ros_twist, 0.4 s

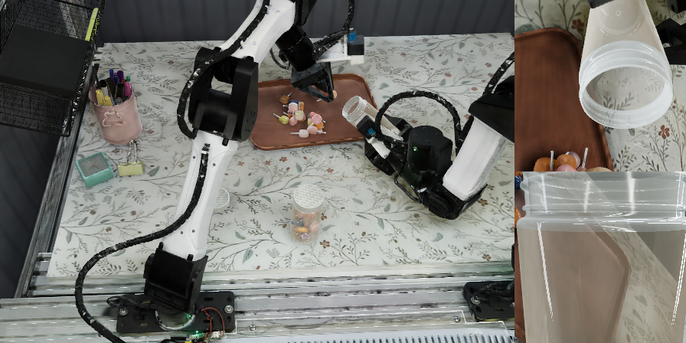R 364 -102 73, 95 27 -18, 32 -66 69, 54. L 399 6 146, -12 -55 -82, -99 15 5, 21. Camera -399 182 861, 64 -3 -77, -4 -100 0

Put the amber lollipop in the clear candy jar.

right_twist: {linear: {x: 0.000, y: 0.001, z: 0.002}, angular: {x: 0.01, y: -0.01, z: 0.00}}
right_gripper: {position: 0.013}
left_twist: {linear: {x: -0.007, y: -0.036, z: -0.033}, angular: {x: 0.00, y: 0.00, z: 0.00}}
left_gripper: {position: 0.016}
